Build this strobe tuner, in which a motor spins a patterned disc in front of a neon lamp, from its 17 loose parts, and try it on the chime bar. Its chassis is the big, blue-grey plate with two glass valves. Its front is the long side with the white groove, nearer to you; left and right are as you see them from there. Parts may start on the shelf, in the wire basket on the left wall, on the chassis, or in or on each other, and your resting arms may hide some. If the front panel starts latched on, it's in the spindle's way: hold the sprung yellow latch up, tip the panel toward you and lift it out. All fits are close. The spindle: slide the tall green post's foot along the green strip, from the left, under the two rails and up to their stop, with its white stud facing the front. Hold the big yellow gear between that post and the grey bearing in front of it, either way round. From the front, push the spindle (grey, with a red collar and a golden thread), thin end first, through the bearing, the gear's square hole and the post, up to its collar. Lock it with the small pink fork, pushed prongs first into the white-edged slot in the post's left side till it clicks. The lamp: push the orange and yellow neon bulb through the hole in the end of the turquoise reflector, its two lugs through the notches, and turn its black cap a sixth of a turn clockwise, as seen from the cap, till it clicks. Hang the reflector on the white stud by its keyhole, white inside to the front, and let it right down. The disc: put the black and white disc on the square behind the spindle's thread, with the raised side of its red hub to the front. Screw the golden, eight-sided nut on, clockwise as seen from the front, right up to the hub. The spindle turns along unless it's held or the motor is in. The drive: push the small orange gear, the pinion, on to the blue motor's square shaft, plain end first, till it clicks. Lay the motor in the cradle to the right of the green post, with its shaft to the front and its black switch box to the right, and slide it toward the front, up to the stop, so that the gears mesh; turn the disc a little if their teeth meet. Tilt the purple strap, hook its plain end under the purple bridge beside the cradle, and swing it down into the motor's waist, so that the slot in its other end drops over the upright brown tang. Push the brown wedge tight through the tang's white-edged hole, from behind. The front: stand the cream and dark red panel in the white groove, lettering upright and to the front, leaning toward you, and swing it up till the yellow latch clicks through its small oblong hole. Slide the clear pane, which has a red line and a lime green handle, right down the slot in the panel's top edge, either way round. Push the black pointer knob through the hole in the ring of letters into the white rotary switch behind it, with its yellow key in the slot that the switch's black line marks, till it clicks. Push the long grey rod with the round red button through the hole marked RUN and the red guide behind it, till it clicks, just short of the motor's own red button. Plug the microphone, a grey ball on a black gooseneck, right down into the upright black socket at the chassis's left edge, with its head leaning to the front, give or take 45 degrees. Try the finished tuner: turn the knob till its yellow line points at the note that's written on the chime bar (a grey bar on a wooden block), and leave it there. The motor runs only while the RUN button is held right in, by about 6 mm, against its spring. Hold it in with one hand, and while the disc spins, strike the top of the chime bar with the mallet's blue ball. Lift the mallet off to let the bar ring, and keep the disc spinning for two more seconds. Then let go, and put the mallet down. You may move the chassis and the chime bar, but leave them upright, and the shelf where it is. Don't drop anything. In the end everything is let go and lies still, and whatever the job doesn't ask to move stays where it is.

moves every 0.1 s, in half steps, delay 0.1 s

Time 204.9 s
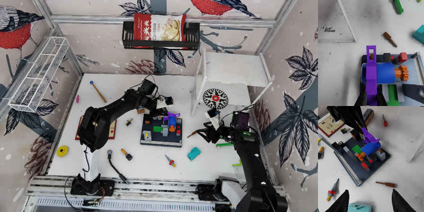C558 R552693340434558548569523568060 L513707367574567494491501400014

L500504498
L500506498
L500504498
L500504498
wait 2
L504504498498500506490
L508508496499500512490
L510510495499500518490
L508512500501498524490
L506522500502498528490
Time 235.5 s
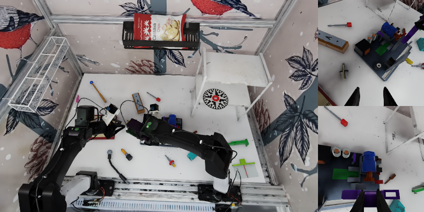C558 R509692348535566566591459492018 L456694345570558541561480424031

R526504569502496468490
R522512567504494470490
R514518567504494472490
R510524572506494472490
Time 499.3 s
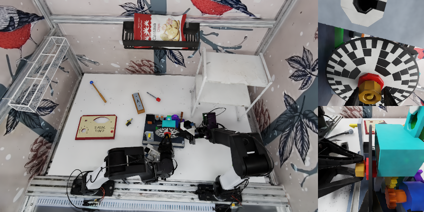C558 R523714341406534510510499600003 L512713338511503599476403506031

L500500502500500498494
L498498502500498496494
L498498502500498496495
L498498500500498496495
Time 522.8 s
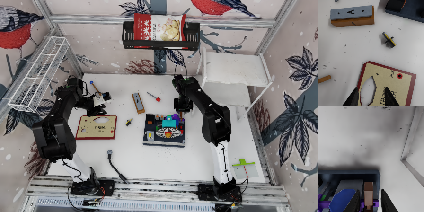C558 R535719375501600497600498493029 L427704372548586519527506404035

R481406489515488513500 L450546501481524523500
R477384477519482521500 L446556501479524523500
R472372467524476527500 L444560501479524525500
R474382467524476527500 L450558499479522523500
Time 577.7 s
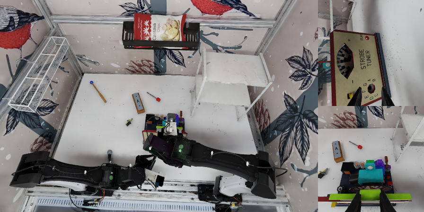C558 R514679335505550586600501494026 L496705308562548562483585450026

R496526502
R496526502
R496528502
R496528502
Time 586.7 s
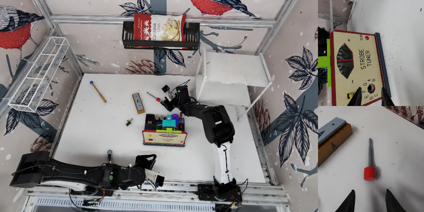C558 R508725403437556554565500576043 L496705308562548562483585450026

R500506496
R500506496
R502506496
R502506496
R502506496
R502506496
R502506496
R502506496
R502506496
R486516507
R471526516
R462532530
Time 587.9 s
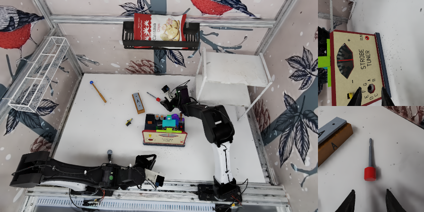C558 R507728403438558553565501576043 L496705308562548562483585450026

R456522536
R462504534506502500500
R473494528506504500500
R481498521
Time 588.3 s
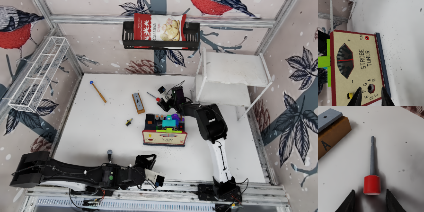C558 R502733407437557552564501577043 L496705308562548562483585450026

R487498517
R489498515
R491498511500504500489
R492498508500504500489
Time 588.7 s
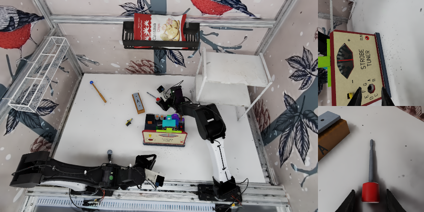C558 R501733409437557553564500577038 L496705308562548562483585450026

R492498506500504500494
R494498506
R494498506
R494498506
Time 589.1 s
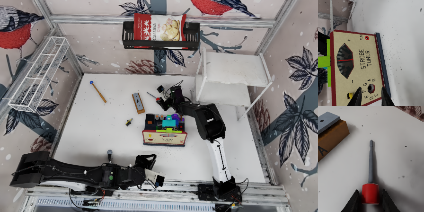C558 R501733409437557554565500576033 L496705308562548562483585450026

R496498504
hold
R500498500498500500467
R500500500498500500467
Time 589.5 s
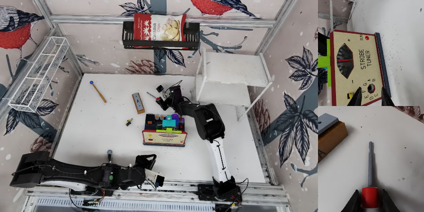C558 R500733409438557554566500575021 L496705308562548562483585450026

R500500500498500500480
R500500500500500500480
R500500498500500500480
R502478498
R500456498
R502456498
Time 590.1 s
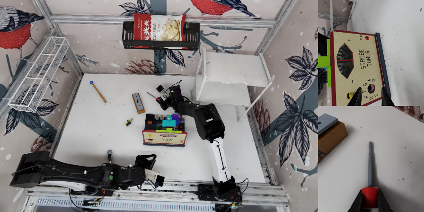C558 R500733410438557554566500575021 L496705308562548562483585450026

R502458498
R502460498
R502460498
R502460498
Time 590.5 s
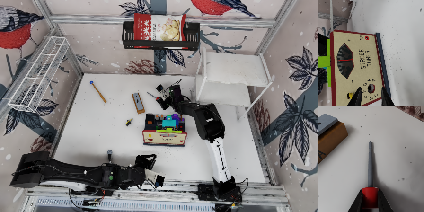C558 R500732410438558553566501575021 L496705308562548562483585450026

R502460498
R500462500
R498466504506500502490
R498478504
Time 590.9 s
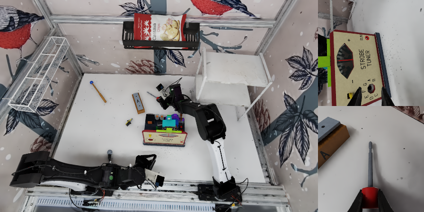C558 R500729409439559553566501575021 L496705308562548562483585450026

R498492502
hold
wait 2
R490474495498500496490 L498502508
R479446489496502492490 L499504514
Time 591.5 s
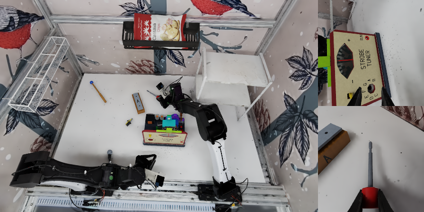C558 R500727409439558554566500575021 L496705308562548562483585450026

R471422486491504490490 L499506518
R469400482493506490490 L499508518
R477402475491510490490 L501512518
R484420465487512487490 L501514518
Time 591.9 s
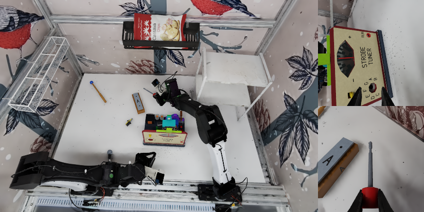C558 R494713406441561554566498575021 L495705311561548563485585450026

R497460474485510489490 L503512512
R496474460481512489490 L504508504
R495480448479516489490 L506504498
R486468435479520487490 L504504498
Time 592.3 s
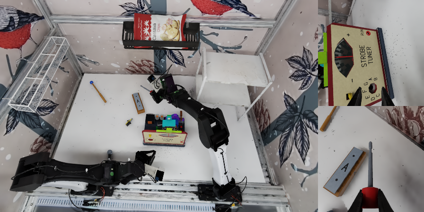C558 R491706401447567552570500572022 L495706313562548562484585450026

R480458423481520489490 L502506500
R482460419483524491490 L500506500
R490470420483526491490
R503490448485522491490
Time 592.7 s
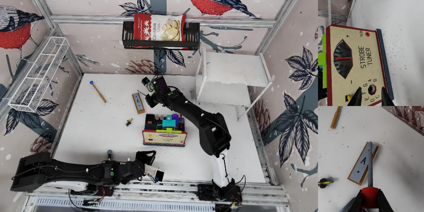C558 R485697388453571552575501567022 L496707312562548561483585450026

R511508443483524489490
R516518435483526487490
R512512419483528485490
R509504437489520489490
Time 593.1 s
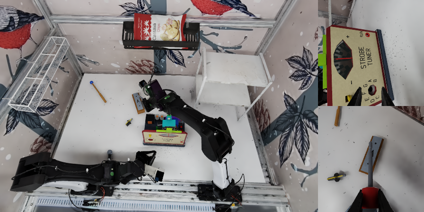C558 R483697377460577551580502560022 L496707312563548561483585450026

R513496439491522488490
R525500437491526486490
R530504422491528484490
R523506439493522486490
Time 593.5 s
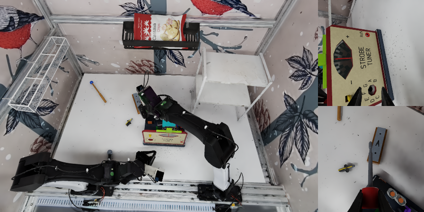C558 R482693366467579552585501553022 L496707312563548561483585450026

R529502440495522488490
R537500442499526486490
R542500428499530484490
R531500442499522486490
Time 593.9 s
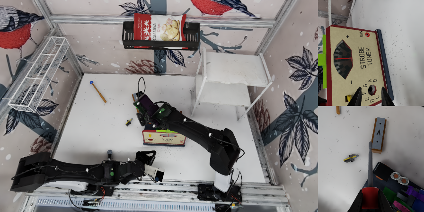C558 R484690355473580554589499546022 L496707313563548561483585450026

R535496446501524488490
R547498445503528488490
R554496433505530486490
R543498448505524488490
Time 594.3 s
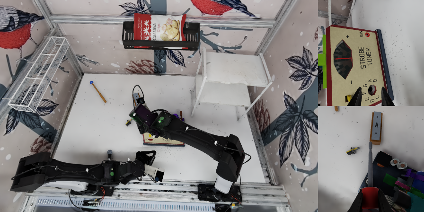C558 R486687344478579557592497539022 L496707313563548561483585450026

R546492453509524489490
R553494453511528489490
R559490437513530489490
R548492455511524489490
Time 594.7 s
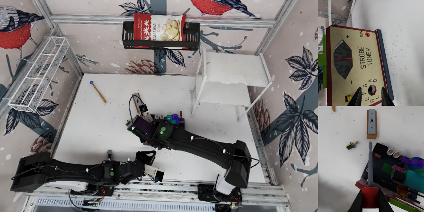C558 R489683333482576562595496531022 L496707313563548561483585450026

R552490459514524491490
R560494457518524491490
R565490440522524493490
R552492457518518493490
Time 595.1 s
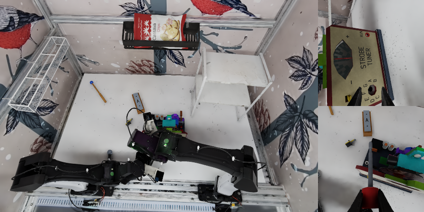C558 R493680323485572567597497525022 L496707313563548561483585450026

R558492467522520495490
R564500464528522492490
R573502448532520492490
R575496444538516498490 L494500506492494492500
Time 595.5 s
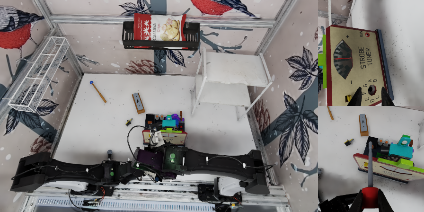C558 R499678313485566573598500521022 L496707313563548561483585450026

R583490451544514504490 L489498515483488487500
R575490472542514504490 L487498513481488485500
R569484478544508508490 L486492507475486477500
R565482480549504511490 L484492503469484474500
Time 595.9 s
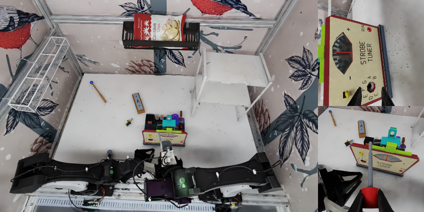C558 R507677303481554582598506519022 L494707315561549563492582444026

R567510484548500499490 L482492501464484472500
R564534494545500489490 L482492497465484474500
R552540507539502484490 L485496491471488478500
R543548516531506474490 L485498489471488480500
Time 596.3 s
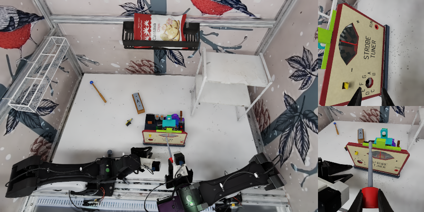C558 R516684298478542588598506521022 L491705316562549561508573433026

R537554522524510467490 L485496491471486480500
R535558524522510459490 L485496491471486482500
R542564528517514453490 L483492491471486480500
R546568530513516451490 L483490491469484478500
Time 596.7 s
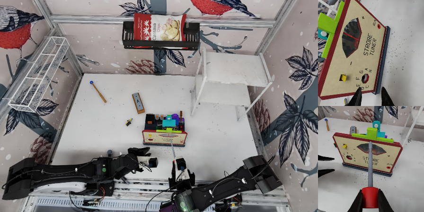C558 R520693300486539591598495517022 L489705316562551560520563425026

R543562526509516453490 L488488493473486477500
R543568522505518454490 L488488493473486477500
R541574520504520456490 L488488495471486478500
R541574520502520456490 L488488495473486479500
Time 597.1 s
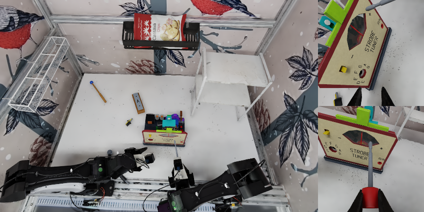C558 R524704302500540592598480509022 L486704315562552559532551420026

R541572516498520460490 L494490494481492485500
R537562510494520468490 L500492492487496491500
R534552508494516470490 L502490494492500494500
R534546506494514472490 L502490496496500496500
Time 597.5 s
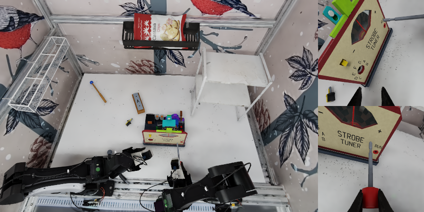C558 R526714303512544589596473501022 L485704315562554558538543418026

R534538504494512472490 L504486496
R534532504496512472490 L504484498
R534522506498508470490 L506484498
R535516510498508472490 L506484498
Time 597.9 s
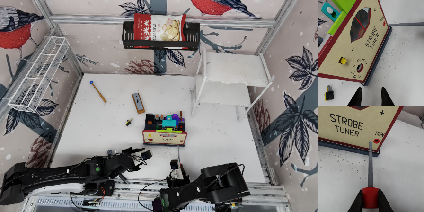C558 R526720302516549586596473498022 L484704315562554557538542418026

R533514512498506472490 L506488498
R533512514500506472490 L504494498
R533508518502502470490
R535504524504502470490
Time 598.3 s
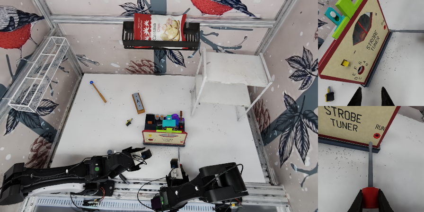C558 R526722302518552584597474495022 L485702315562553557539542418026

R535502524504500468490
R535498520506500470490
R533496514506498470490
R533494512506498470490
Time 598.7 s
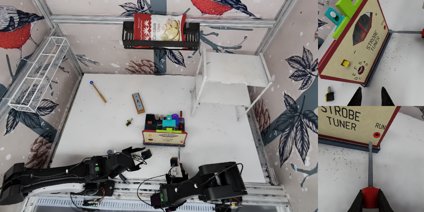C558 R527723304519552583596474495022 L485702315563553557539542418026

R533494512506498470490
R533494512506498470490
R533494512506498472490
R527492511507498478490
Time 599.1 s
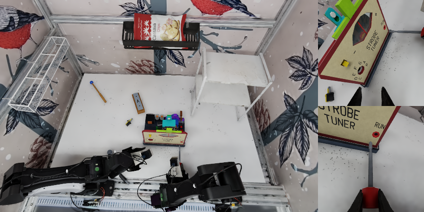C558 R529724304522551583594468494022 L485702315563553557539542418026

R516488507505498484490
R508488506505498490490
R502492504504498496490
R498496502
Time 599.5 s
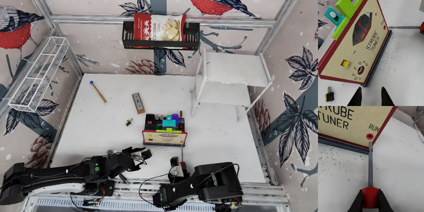C558 R531722305525547585592461495022 L485702315563553557539542418026

hold
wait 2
R498502504
R497502510
R497502510
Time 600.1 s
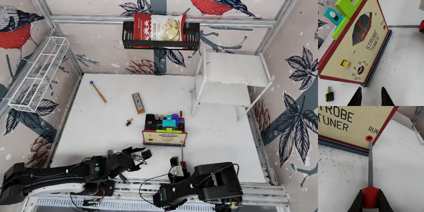C558 R531722306526546585592460494022 L485702315563553557539542418026

R495504512
R493504512498498506490
R493504510498498508490
R490502505498498508490
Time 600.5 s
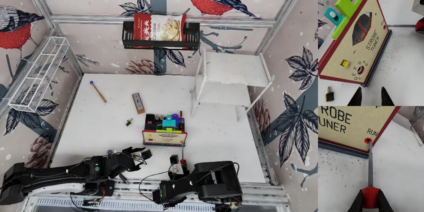C558 R532722308527546585591458494022 L485702315563553557539542418026

R490502501499498510490
R490502501499498510490
R490502501499500510490
R490500501501500510490
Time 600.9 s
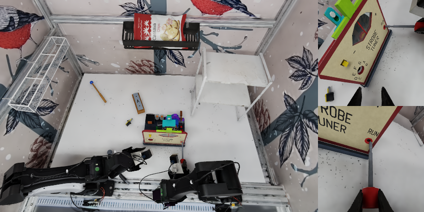C558 R531723308526546585591459494022 L485702315563553557539542418026

R492500500500500508490
R494500500
hold
hold
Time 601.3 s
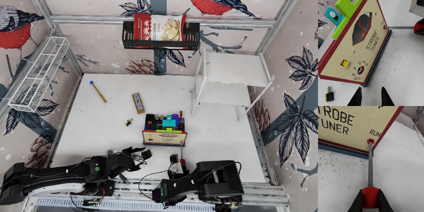C558 R530723308525547585592462494022 L485702315563553557539542418026

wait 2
R500500502
R500500504
R500500506
R500500508500498500490
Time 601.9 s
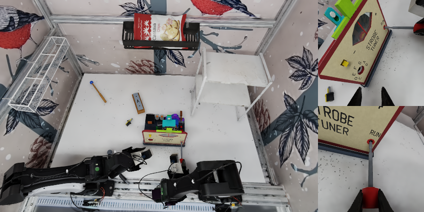C558 R530723309525547585592462494022 L485702315562553557539542418026

R499500514500496500490
R495500518
R495502522
R494502528
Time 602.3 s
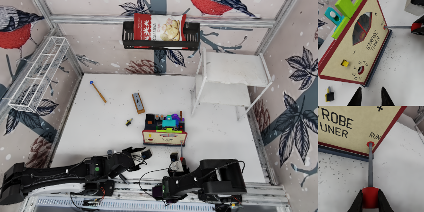C558 R531722311524548585592462495022 L485702315562553557539542418026

R494504534
R492504534
R490504529
R487504525
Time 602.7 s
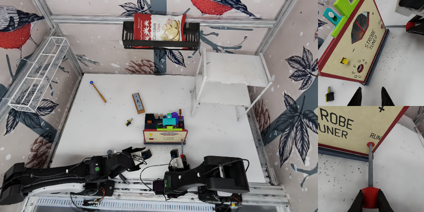C558 R532722314525548584592460495022 L485702315562553557539542418026

R485502525504498504490
R483502527504498506490
R483502523504498508490
R487502521505500510490
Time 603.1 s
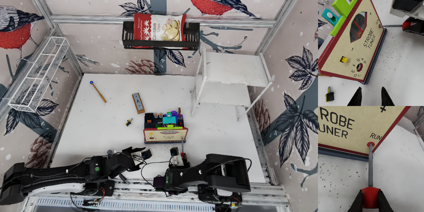C558 R532722316525547584591458496021 L485702315562553557539542418026

R489502519505504510490
R489502515505504510490
R487502513505504512490
R487502513505504512490
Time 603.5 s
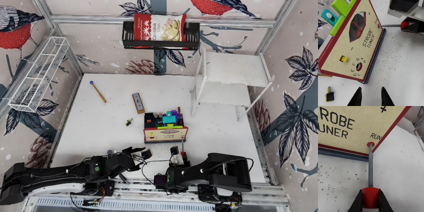C558 R533722318525547585591458497021 L485702315562553557539542418026

R487502513505504512490
R487502513505504512490
R487502511505504512490
R487500511505504512490
R487500511505504512490
R487502511505504512490
R489502511505504512490
R487502511505504512490
R487502511505504512490
R487500511505504512490
R492500506502504508490
R498500500502504506490
R500500494502502504490
R501500488500500502490
R503500484500496506490
R503502480500494508490
R503502480500494508490
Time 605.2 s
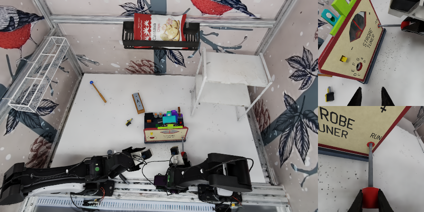C558 R533722317524547585591458498022 L485702315562553557539542418026

R505502480498494508490
R507502480498494508490
R507502480498494508490
R509502479498494504490
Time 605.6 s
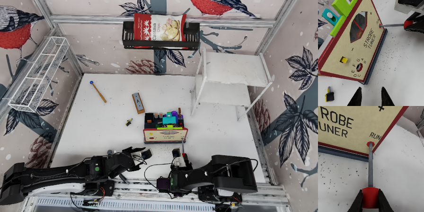C558 R534722315519547586592461501022 L485702315562553557539542418026

R509500483498494504490
R507500486
R504500492
R502502494
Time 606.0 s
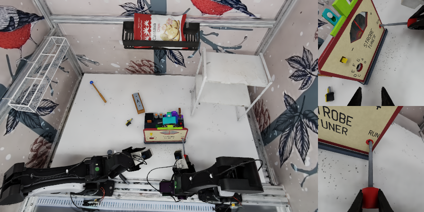C558 R535722314516547587593463503022 L485702315562553557539542418026

R502504494
R502504494
R502504494
R500504494
